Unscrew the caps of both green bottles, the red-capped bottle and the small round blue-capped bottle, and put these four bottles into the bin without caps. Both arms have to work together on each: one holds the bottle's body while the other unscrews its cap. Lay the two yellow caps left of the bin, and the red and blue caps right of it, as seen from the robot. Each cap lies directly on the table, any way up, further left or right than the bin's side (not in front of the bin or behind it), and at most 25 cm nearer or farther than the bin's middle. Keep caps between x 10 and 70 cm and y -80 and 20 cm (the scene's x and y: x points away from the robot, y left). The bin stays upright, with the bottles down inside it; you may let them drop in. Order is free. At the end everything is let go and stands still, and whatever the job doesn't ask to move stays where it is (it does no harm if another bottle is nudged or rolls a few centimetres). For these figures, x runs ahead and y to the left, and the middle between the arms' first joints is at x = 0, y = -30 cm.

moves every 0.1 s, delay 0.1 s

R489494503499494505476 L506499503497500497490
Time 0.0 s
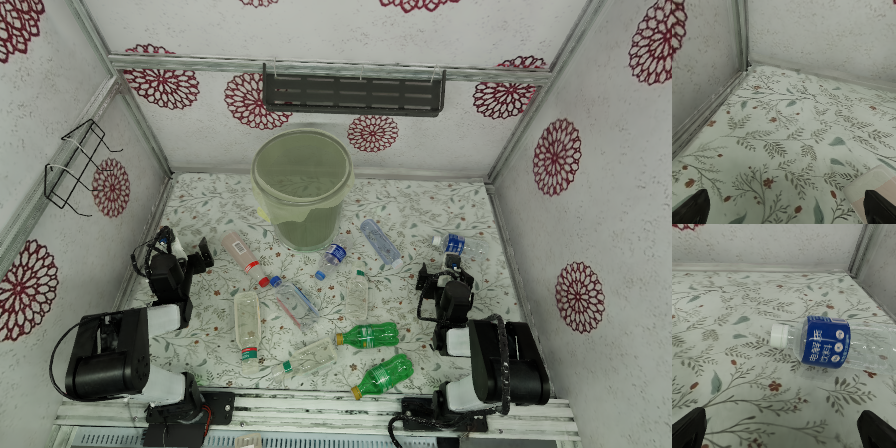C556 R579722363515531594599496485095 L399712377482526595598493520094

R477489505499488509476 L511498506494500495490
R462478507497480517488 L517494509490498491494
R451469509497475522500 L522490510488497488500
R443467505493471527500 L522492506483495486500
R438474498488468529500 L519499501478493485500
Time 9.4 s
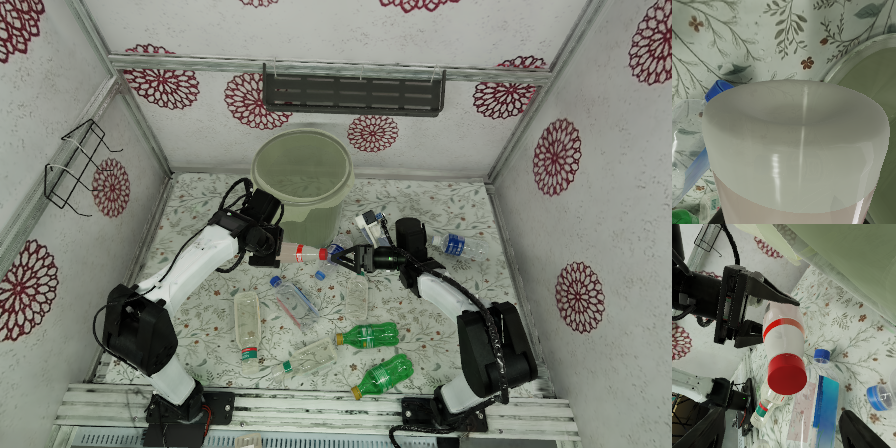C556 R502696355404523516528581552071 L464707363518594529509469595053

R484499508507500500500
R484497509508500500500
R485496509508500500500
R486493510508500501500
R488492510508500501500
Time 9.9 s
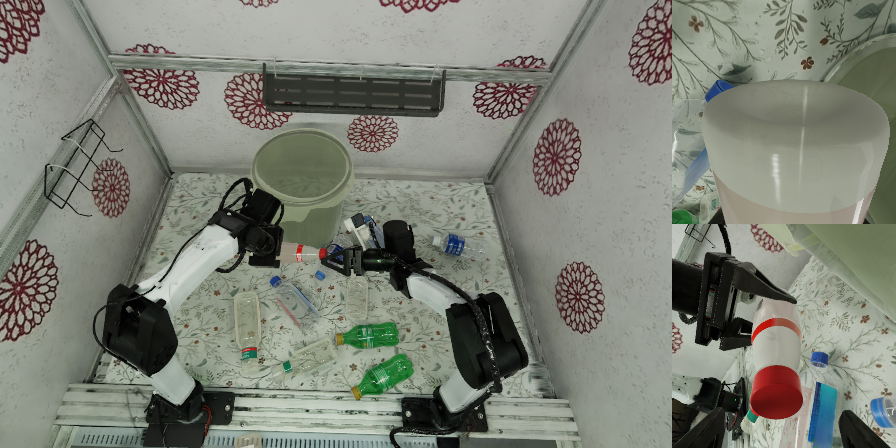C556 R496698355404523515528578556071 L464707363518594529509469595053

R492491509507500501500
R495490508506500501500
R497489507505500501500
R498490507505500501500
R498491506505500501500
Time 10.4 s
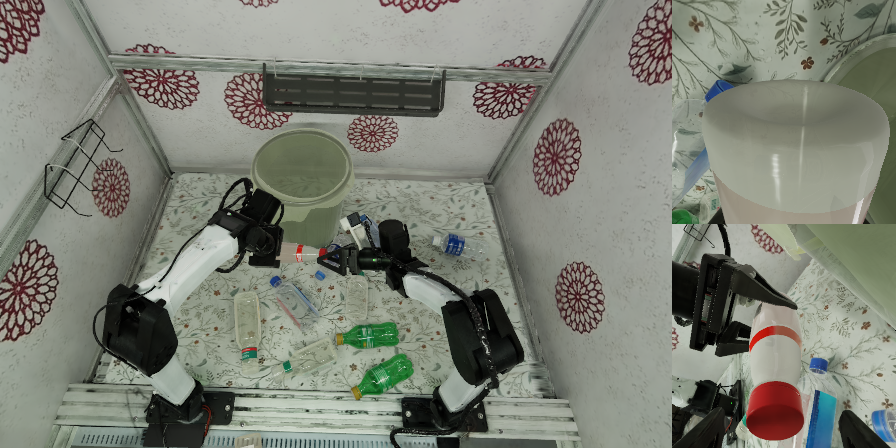C556 R495698356404523516528577557071 L464707363518594529509469595053

R498491505505500501500
R498492505504500501500
R499495503
R500498501
hold
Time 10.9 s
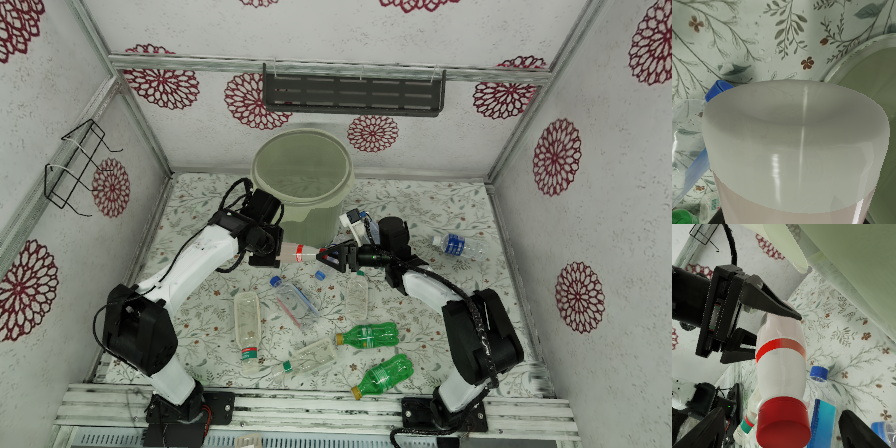C556 R494696358404522517527575560071 L464707363518594529509469595053

hold
hold
R500501500499500500460
R500501500499500500460
R500501500499500500463
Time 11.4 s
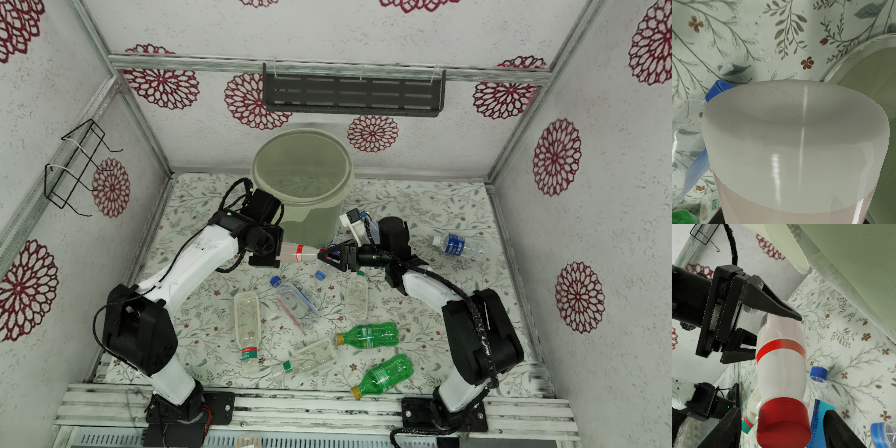C556 R494696358404522517527575560032 L464707363518594529509469595053

R500500500500500500482
R500500500500500500486
R500500500500500500486
R500500500500500500486
R500500500513497498490
R500500500526494497490
R500500499547489494490
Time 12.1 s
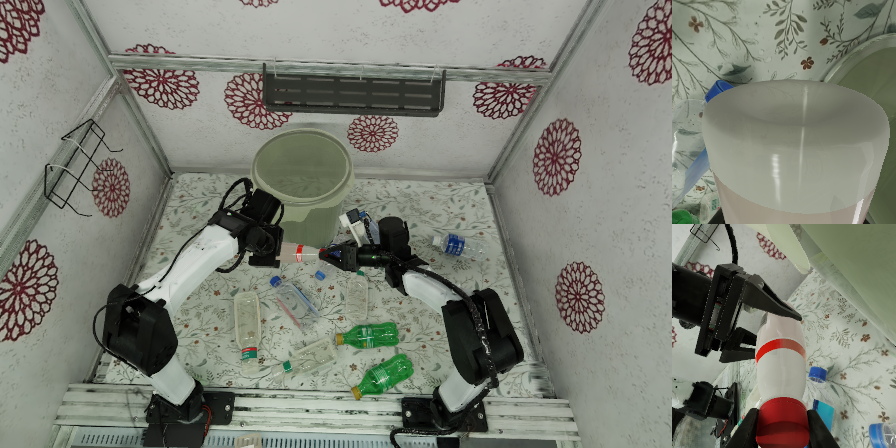C556 R494696358404522517527570566029 L464707363518594529509469595053

R501500499562486492490
R501500499573483491490
R501500499578482491490
R502500499580482490490
R502500498580482490490
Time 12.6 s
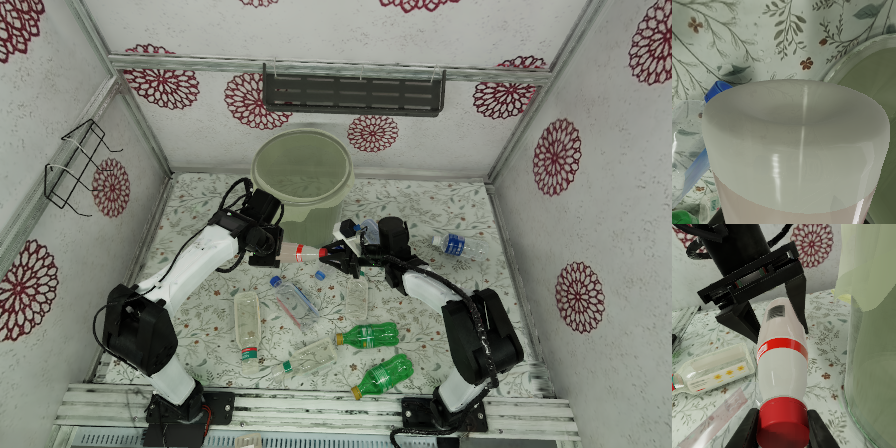C556 R494696358403521515514496599029 L464707364518594530509468594053

R503500498581481490490
R503500498581481490490
R504500498581481490490
R504500497581481490490
R504500497569484491490
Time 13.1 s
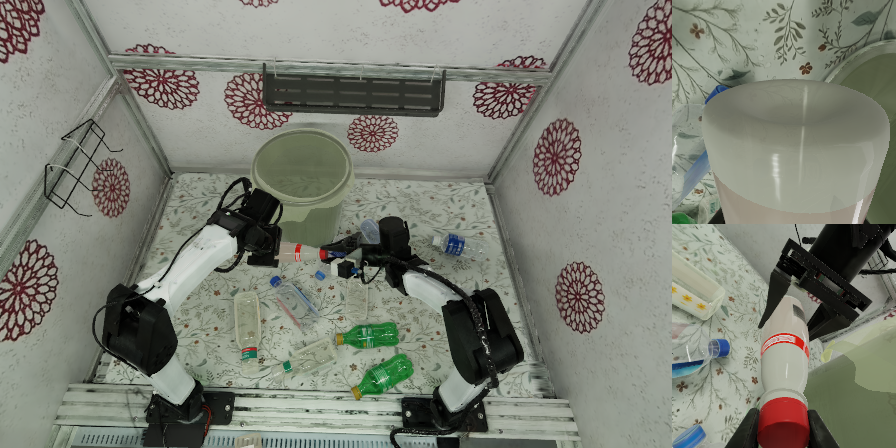C556 R495697358403522513485411543029 L463707364517594530508469595053

R504500496558486493490 L502499499
R506499496537491495490 L502500499
R508498495522494497490 L502500499
R512497494510497499490 L502500499
R517496493504498500490 L502500499
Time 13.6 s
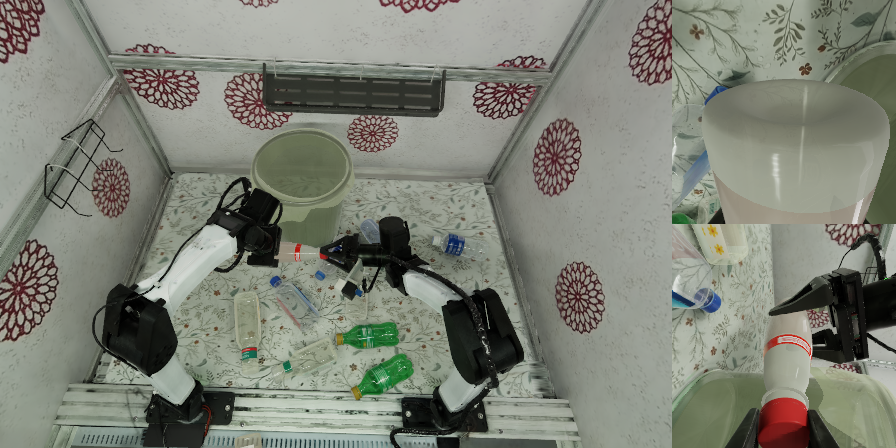C556 R495697358404523512477403503029 L463707364517594530508469595053

R522495492
R525494492
R521495490
R516496488497498500490 L498500501
R510498487497497500490 L498500501
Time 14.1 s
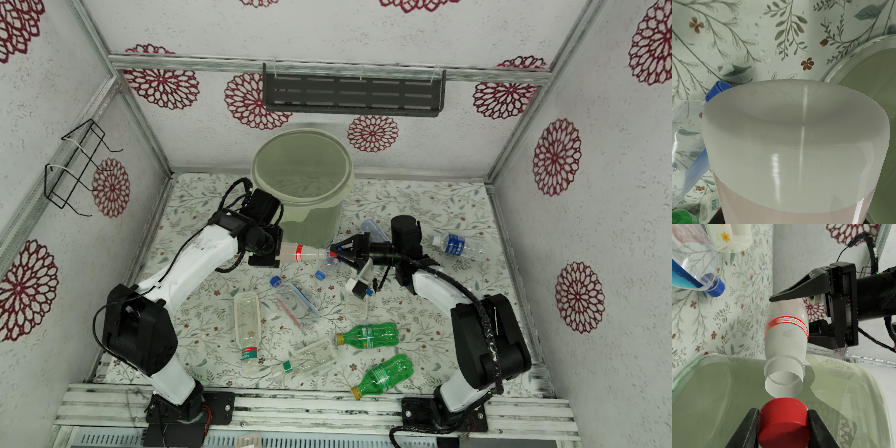C556 R502694359404523514477403499029 L464707364518594529509469595053

R507500487496497500490 L498500501
R505500488496498500490 L498500501
R505499489496498500490 L498500501
R505499490496499500490
R505498490497499500490
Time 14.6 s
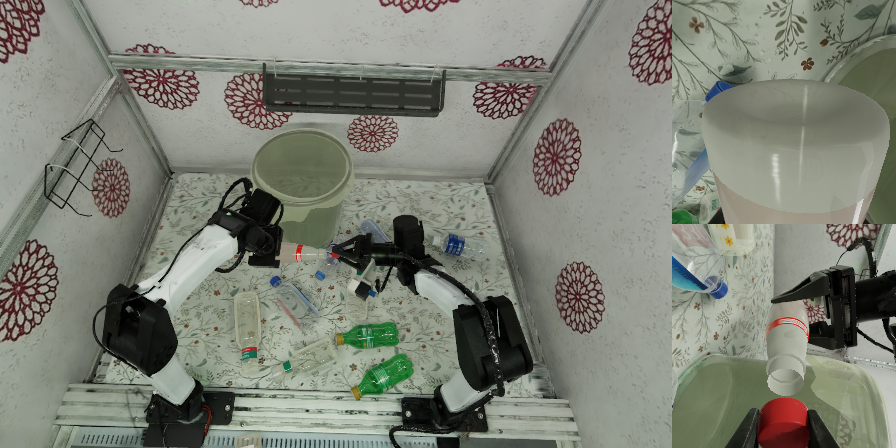C556 R503695358404524513476403500029 L464707363518594529509469595053

R504498492
R502499495
R501502497
R500502499
hold
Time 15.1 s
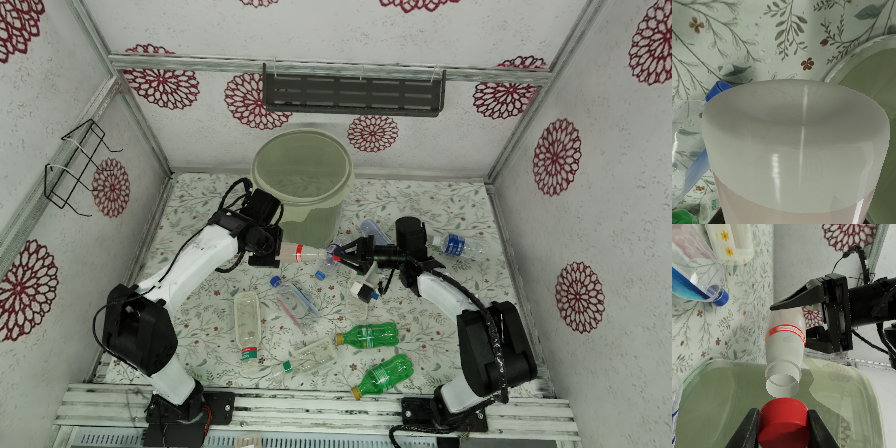C556 R504694356404524512476403502029 L464707363518594529509469595053

hold
hold
R504505503495505495490 L497484500505503501490
R509511506489511490490 L494469499510506502490
R521519509482519483490 L490445500519511504490
R530524512478524477490 L487427501527515506490
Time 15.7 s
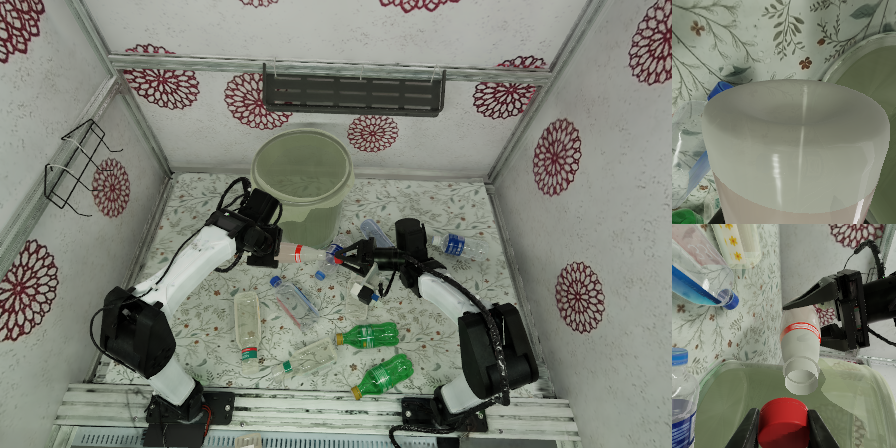C556 R507698356407534517469406516029 L462699363519591536515461591053

R543527514474528471490 L487414507534518508490
R553531512470530468490 L488410513538520510490
R565532508468531466490 L493411522540520512490
R574532502466531465490 L498413529543520513490
R581528498465530464490 L505412539545519515490
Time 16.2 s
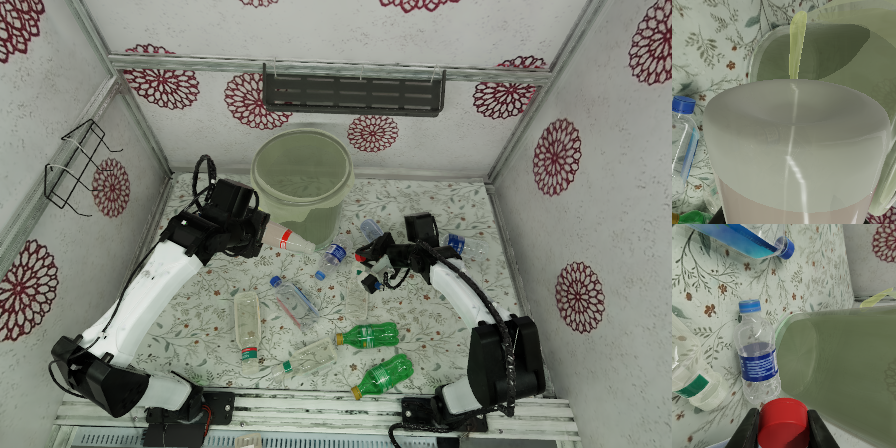C556 R525703361430565529454428552029 L460671366524573564537433564053

R585527495464529464490 L509410545548519515490
R589527491464527463490 L514407553551517517490
R592524485464525462490 L518409558552516518490
R585520482468521464490 L523417567553515522490
R578518480471517466490 L527422571554514525490
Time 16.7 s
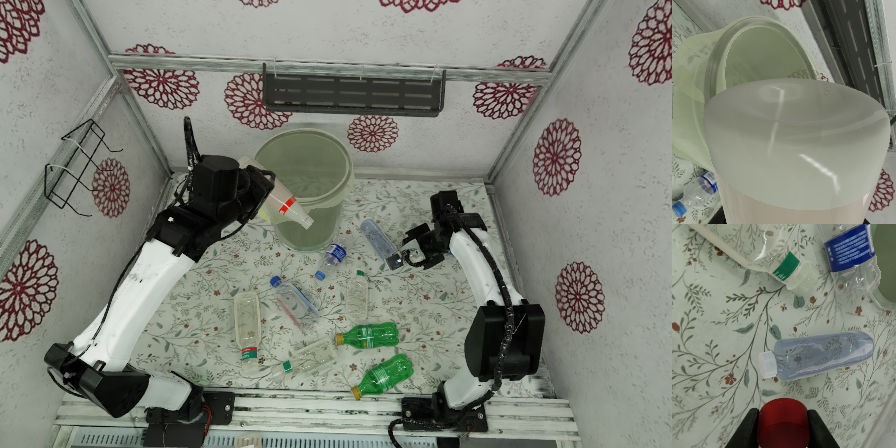C556 R557707364470594519459470586029 L466644383532538587560421512053

R560523479477512473490 L530437573554513532490
R546528481481508478490 L531446571554513538490
R528534485487505485490 L530466561549513544490
R517541489490503490490 L527481552544513548490
R510546492492502494490 L521490534535512543490
